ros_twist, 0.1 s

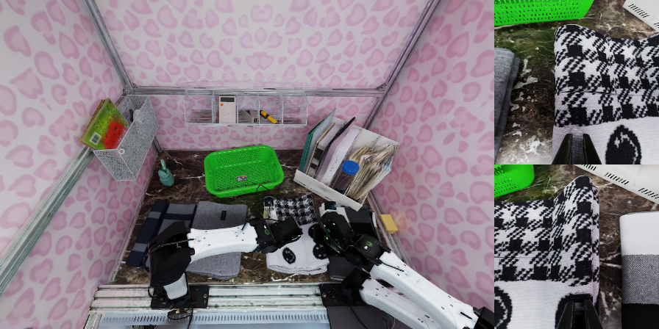R 208 -211 119, 66 12 -74, -1 -99 -17, 9. L 218 -34 124, 64 -15 -76, -4 -99 16, 9. Camera -122 60 882, 65 0 -76, -1 -100 -1

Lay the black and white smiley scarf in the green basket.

right_twist: {linear: {x: -0.003, y: 0.008, z: 0.012}, angular: {x: 0.00, y: 0.00, z: 0.00}}
right_gripper: {position: 0.000}
left_twist: {linear: {x: 0.003, y: 0.008, z: 0.019}, angular: {x: 0.00, y: 0.00, z: 0.00}}
left_gripper: {position: 0.000}
